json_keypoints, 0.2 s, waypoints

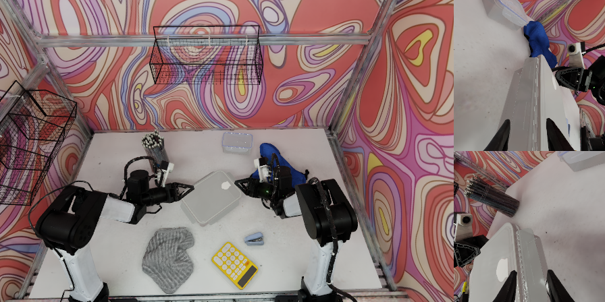R 400 -119 75, 50 80 -33, 36 -54 -76, 29. L 376 73 86, 40 -87 -29, -44 -46 77, 35. Camera -120 -67 905, 63 0 -77, -2 -100 -1
{"right": {"points": [340.1, -215.0, 114.0, 391.3, -105.7, 93.3, 408.7, -131.7, 56.2]}, "left": {"points": [327.9, 177.3, 121.3, 363.7, 60.3, 107.7, 388.0, 85.7, 65.1]}}

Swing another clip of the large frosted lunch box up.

{"right": {"points": [331.2, -212.0, 111.7, 385.9, -102.1, 94.6, 404.1, -136.2, 46.1]}, "left": {"points": [322.9, 177.8, 111.7, 358.7, 58.9, 97.0, 387.3, 94.8, 43.9]}}
